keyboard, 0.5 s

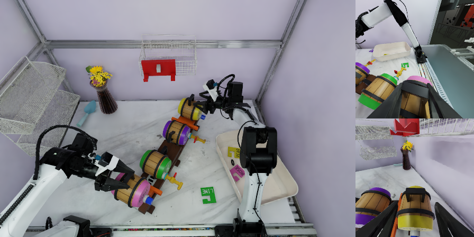R 102 668 671, -86 25 44, 46 1 89, 68. L -164 618 254, 95 27 -16, -15 -5 -99, 46. Camera 884, 0 77 64, 100 0 0

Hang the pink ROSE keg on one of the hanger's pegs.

L> d2 r47 w54 q17 j1 x46
